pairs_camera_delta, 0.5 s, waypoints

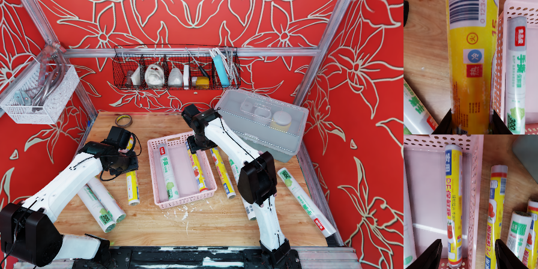R 2 59 890, 0 41 91, 95 -28 13, 61. L -285 131 840, 3 32 95, 96 -27 6, 39. Camera 874, -1 -64 -77

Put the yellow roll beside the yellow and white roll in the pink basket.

R: position x=+98 y=+0 z=-5 rotation rx=-4.9 ry=-3.5 rz=+6.3 grip=+1 | L: position x=+7 y=-10 z=-7 rotation rx=+2.4 ry=+2.2 rz=-0.8 grip=-14
